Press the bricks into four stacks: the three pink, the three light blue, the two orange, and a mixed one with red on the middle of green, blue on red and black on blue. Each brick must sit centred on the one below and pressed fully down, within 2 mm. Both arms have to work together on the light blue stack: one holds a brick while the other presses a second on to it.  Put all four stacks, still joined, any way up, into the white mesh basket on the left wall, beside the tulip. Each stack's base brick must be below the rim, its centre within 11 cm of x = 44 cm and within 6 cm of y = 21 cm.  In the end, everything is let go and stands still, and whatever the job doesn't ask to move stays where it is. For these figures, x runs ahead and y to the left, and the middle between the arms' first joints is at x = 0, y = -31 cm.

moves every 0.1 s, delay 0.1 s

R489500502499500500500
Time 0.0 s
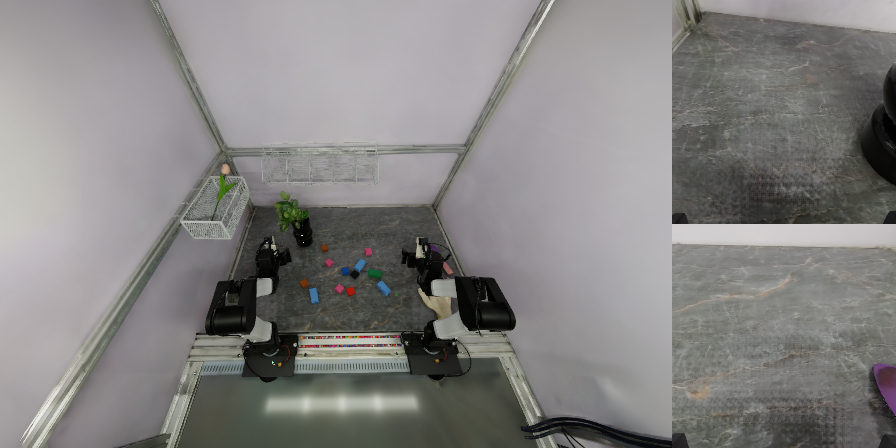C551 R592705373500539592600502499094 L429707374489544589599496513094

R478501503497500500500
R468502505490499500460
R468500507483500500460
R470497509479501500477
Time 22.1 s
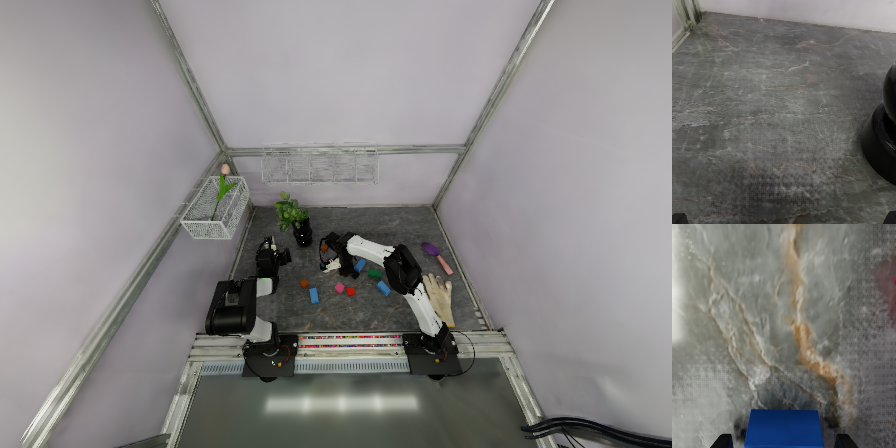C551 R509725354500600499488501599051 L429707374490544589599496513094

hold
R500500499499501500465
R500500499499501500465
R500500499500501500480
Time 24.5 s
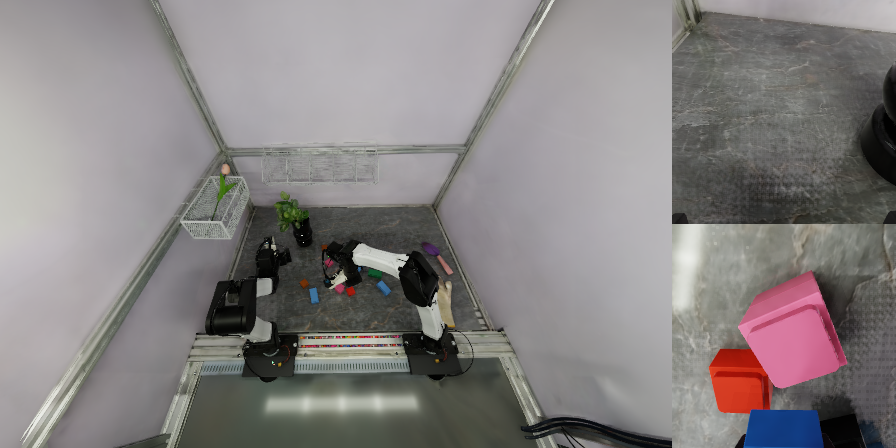C551 R514716335505600495465506593031 L429707374490544589599496513094

R495491494504497505490
R493490496504498505490
R493489497504498505490
R494489497504499505490
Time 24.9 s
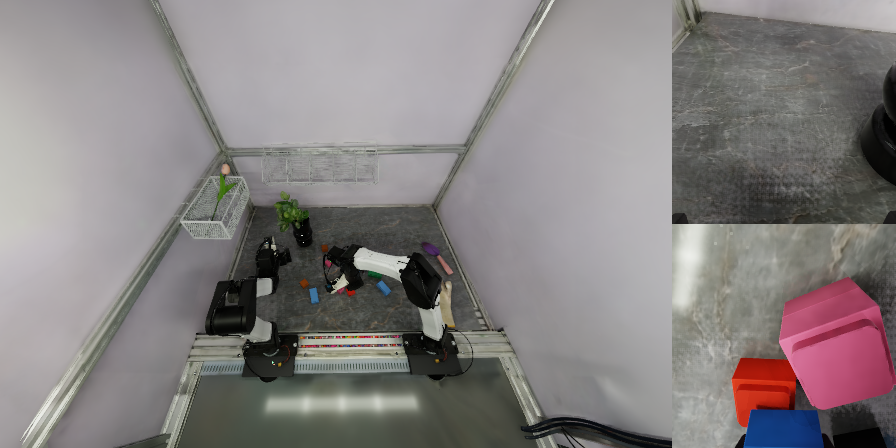C551 R515718332505600495463506593031 L429707374490544589599496513094

R494489497503499505490
R495489497503499505490
R495489497503499504490
R495490497502499504490
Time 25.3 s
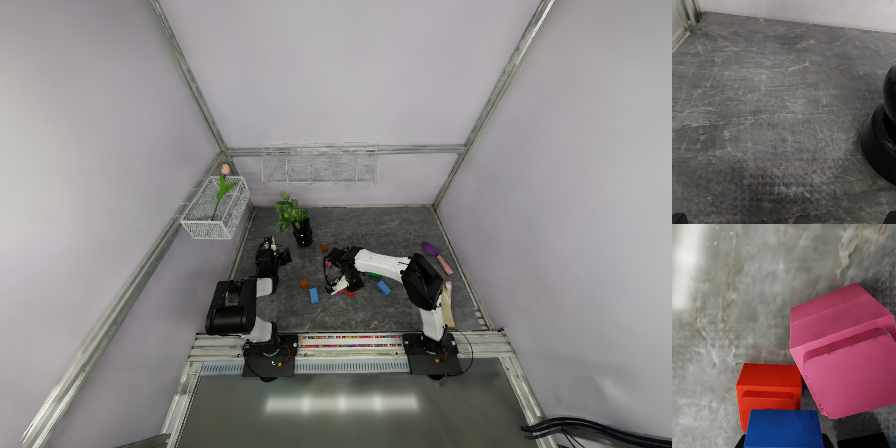C551 R515719331504600496463505593031 L429707374490544589599496513094

R495490497502499503490
R495490497502499503490
R495490497502499503490
R496490497502499503490
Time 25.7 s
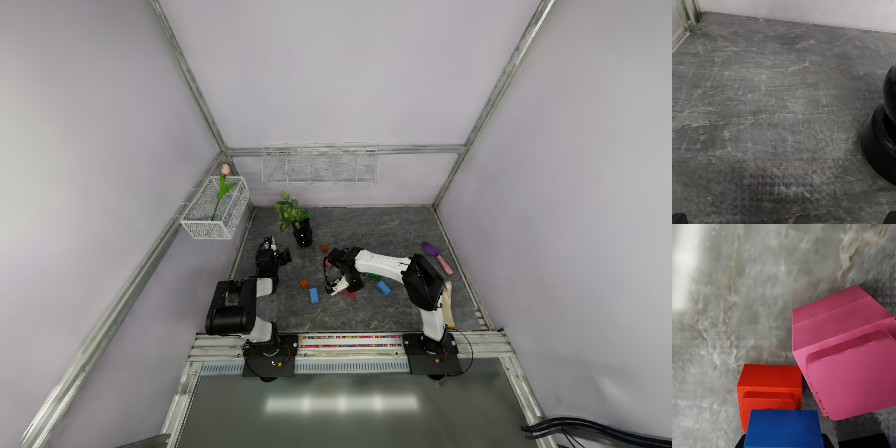C551 R515719330503600497463504593031 L429707374490544589599496513094

R496490498502499503490
R496490498502499503490
R496490499502499503490
R497491501
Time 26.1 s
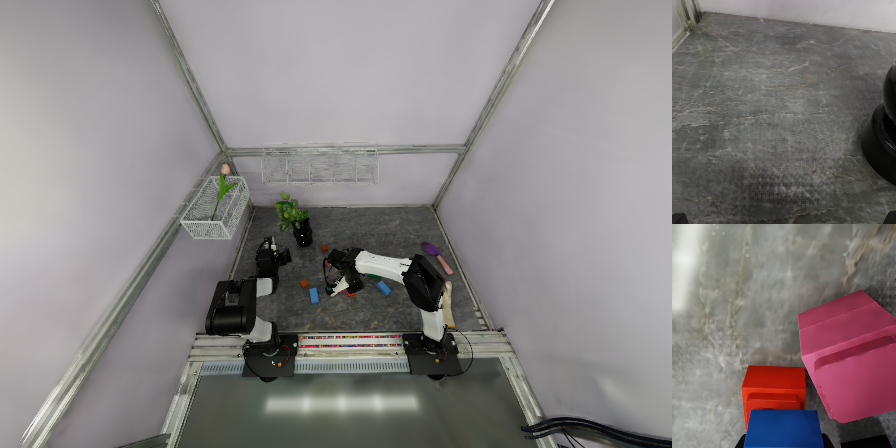C551 R515718330502600497462503593031 L429707374490544589599496513094

R498493502
R499497501
hold
hold
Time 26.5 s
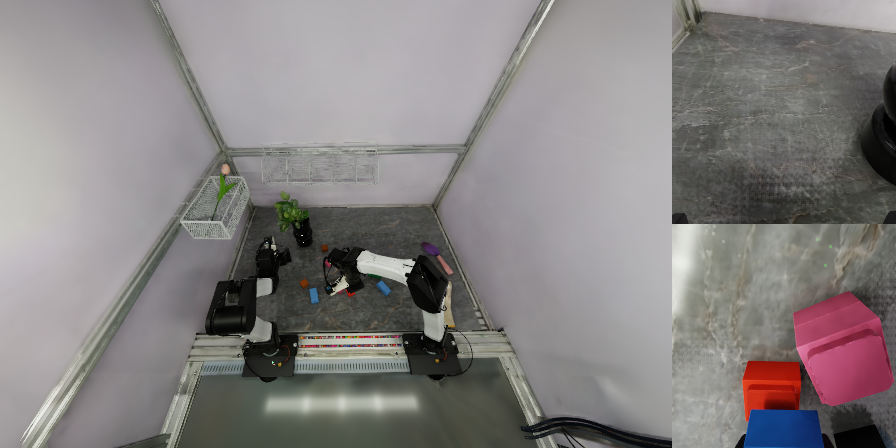C551 R514716330500600499462501593031 L429707374490544589599496513094

hold
R500501499
R500502497
R500503495
R499504494499501500490
R498503495
R498502496
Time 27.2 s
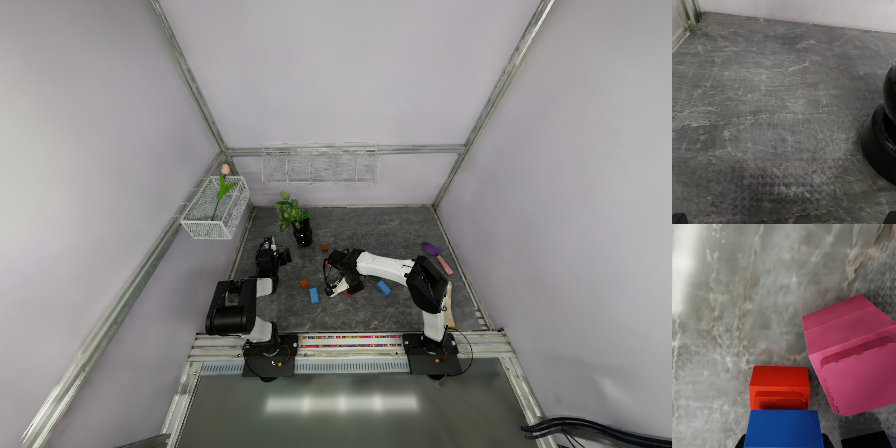C551 R514717329501600498462502593031 L429707374490544589599496513094

R498502497
R498502498
R498502499
R499504499
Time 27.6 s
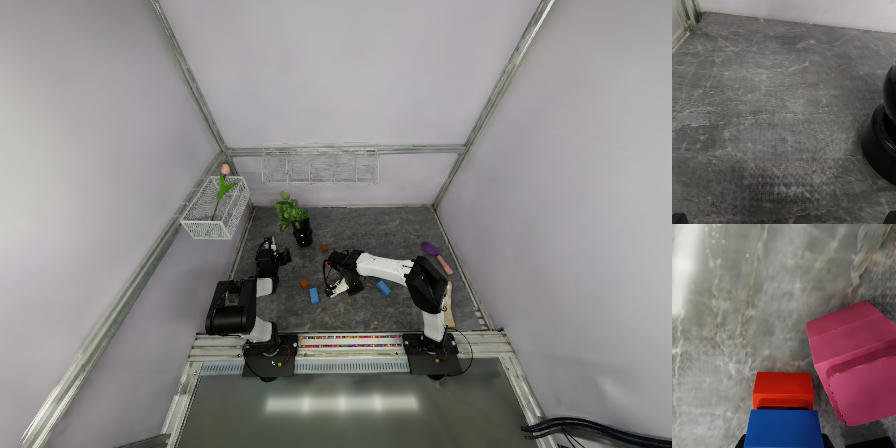C551 R514718328500600498463502593031 L429707374490544589599496513094

R499503498
R499502499
hold
hold
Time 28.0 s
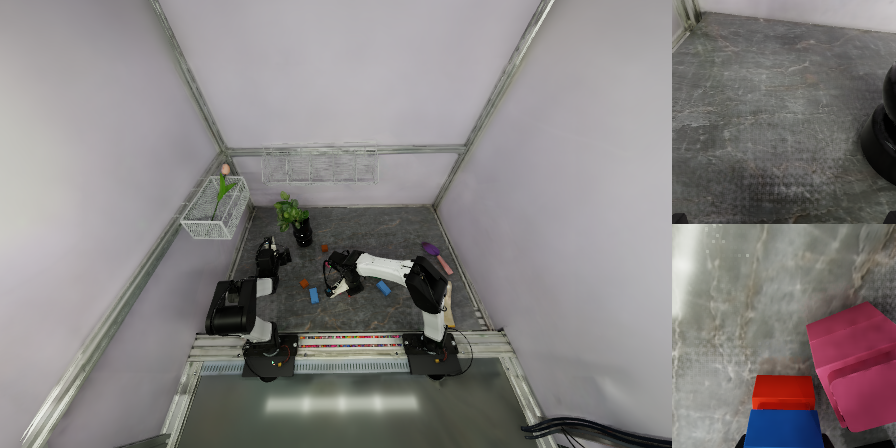C551 R514719328500600498463502593031 L429707374490544589599496513094

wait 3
R499498499
R500496500
R501494502
R503492505
R503491505
R503491505
R501492504
R499493503
R498494502
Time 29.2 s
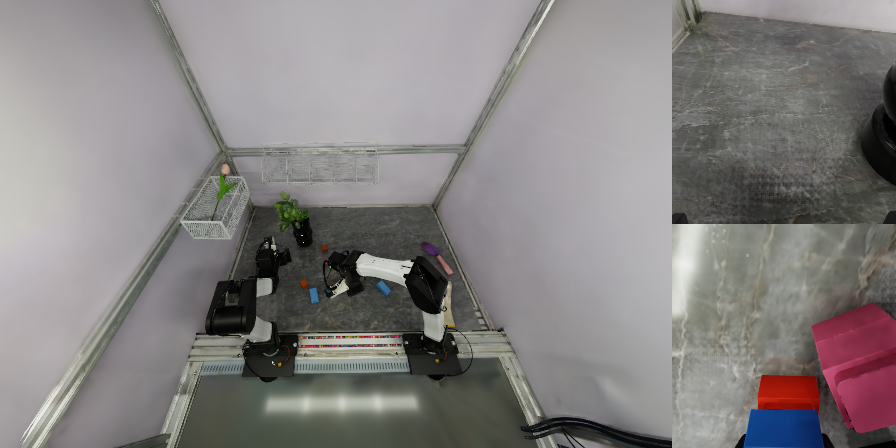C551 R514718327501600498463502593031 L429707374490544589599496513094

R498495501
R498496501
R498497501
R498498501
R498498501
R498499501
R498500501
R498500501
R499501501
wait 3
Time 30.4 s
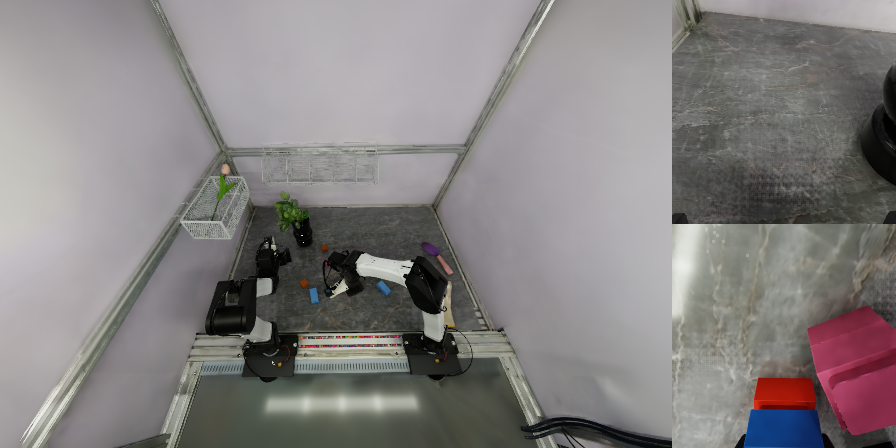C551 R514718328500600498463502593031 L429707374490544589599496513094

hold
R501499500
R501497501
R503494503
R504492505
R505492505
R504491505
R501492503
R500493502
